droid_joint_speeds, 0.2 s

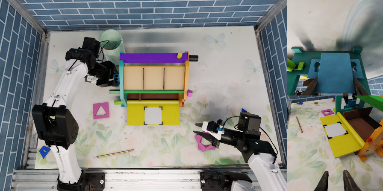R joints -7 65 26 -31 -60 -66, 213 -188 113, 30 83 -47, 94 -34 0, 24. L joints -8 132 113 -68 30 -98, 442 158 84, -3 -50 -87, 100 -3 -2, 50. Camera 154 18 868, 26 2 -97, -1 -100 -2

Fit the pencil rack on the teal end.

[0.00, 0.00, 0.00, 0.00, 0.00, 0.00, 0.74, 0.00, 0.01, 0.02, 0.00, 0.00, 0.00, 0.92]
